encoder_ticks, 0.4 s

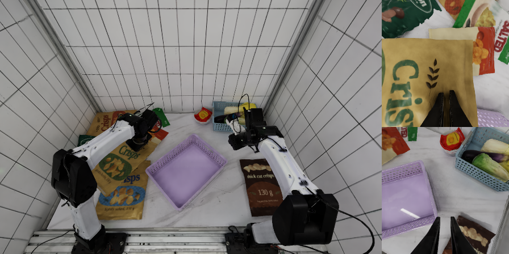R joints 1 86 76 -49 -13 -20, 376 -257 195, 49 24 -83, 43 -90 -1, 21. L joints -26 112 98 -70 -25 -79, 389 198 146, 28 33 -90, 81 -59 4, 6. Camera -54 -65 801, 65 0 -76, 0 -100 0
2065,3029,2914,1492,1898,1821,21,1757,3318,3165,1249,1765,1151,6

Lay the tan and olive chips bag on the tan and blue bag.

2065,3029,2914,1492,1898,1821,21,1800,3331,3171,1115,1746,892,4
